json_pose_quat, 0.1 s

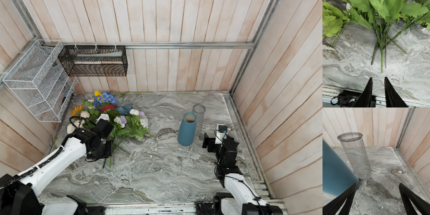R 317 -329 137, 94 -6 -35, -6 -100 1, 93. L 237 219 124, 21 7 -97, 12 -99 -5, 24. Camera -117 -42 901, 63 -2 -77, -3 -100 0
{"right": {"position": [0.317, -0.329, 0.137], "rotation": [0.019, 0.820, -0.022, 0.572], "gripper": 0.093}, "left": {"position": [0.237, 0.219, 0.124], "rotation": [0.030, -0.992, -0.055, -0.110], "gripper": 0.024}}

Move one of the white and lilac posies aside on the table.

{"right": {"position": [0.291, -0.318, 0.148], "rotation": [0.008, 0.850, -0.008, 0.527]}, "left": {"position": [0.243, 0.212, 0.098], "rotation": [0.023, -0.981, -0.084, -0.172], "gripper": 0.023}}
